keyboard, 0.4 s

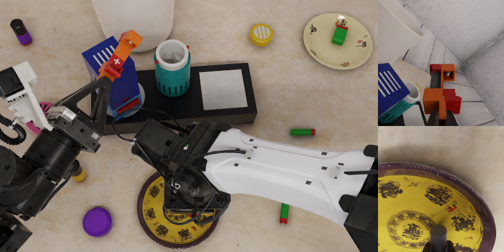R 20 711 175, -3 100 0, 100 3 2, 13. L -114 490 283, 49 -7 87, 53 -77 -36, 5. Camera 745, 2 91 42, 100 -2 0

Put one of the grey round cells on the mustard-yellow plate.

R> f2 x7 L> f1 x5
